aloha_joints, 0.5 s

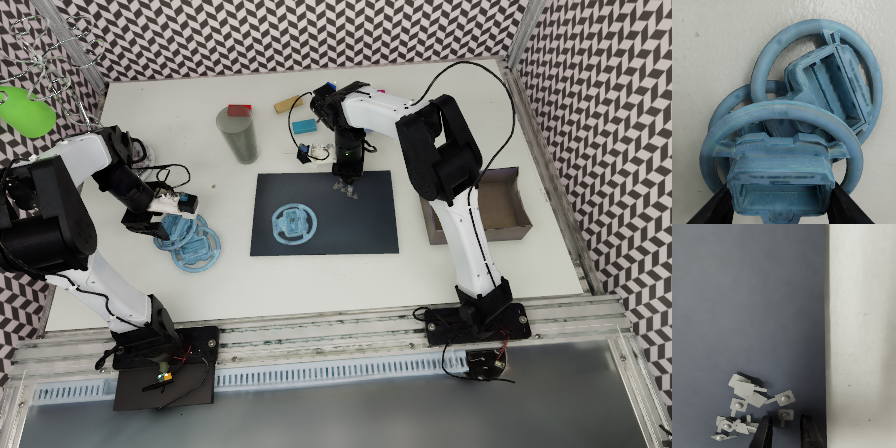R joints 32 128 100 -61 0 -48, 366 -84 20, -1 -1 -100, 98 -18 0, 16. L joints 10 98 61 -61 11 113, 256 318 48, -11 -23 -97, -98 20 7, 59. Camera -182 -31 836, 46 -1 -89, -7 -100 -2
[0.179, 1.704, 1.070, -1.068, 0.196, 1.967, 0.63, 0.550, 2.230, 1.744, -1.059, 0.004, -0.846, 0.17]

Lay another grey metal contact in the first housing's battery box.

[0.180, 1.605, 1.139, -1.147, 0.163, 1.554, 0.56, 0.551, 2.240, 1.749, -1.060, 0.004, -0.845, 0.17]
